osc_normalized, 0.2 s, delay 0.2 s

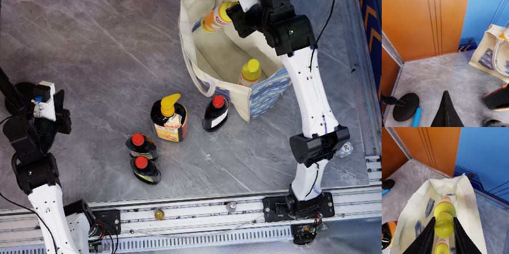R 459 -142 347, 62 39 -68, 52 -86 -2, 30. L 304 306 258, 90 -29 -33, -30 -95 1, 0. Camera -112 13 1376, 27 -2 -96, -8 -100 0

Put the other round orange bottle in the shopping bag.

[-0.074, -0.056, -0.115, -0.075, 0.107, -0.011, 1.00, 0.000, 0.000, 0.000, 0.000, 0.000, 0.000, 1.00]
